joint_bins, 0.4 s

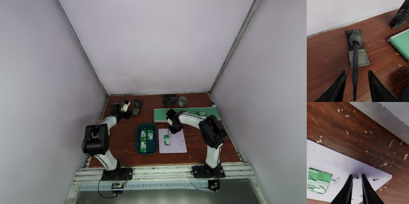R joints 32 111 71 -46 1 5, 292 -121 17, 1 0 -100, 46 -89 0, 17. L joints 4 100 56 2 22 19, 457 267 101, 69 -34 -64, -44 -90 0, 47. Camera -106 35 898, 64 1 -77, -2 -100 -3

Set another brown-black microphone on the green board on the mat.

129 125 129 123 128 131 0 128 128 128 128 128 128 141
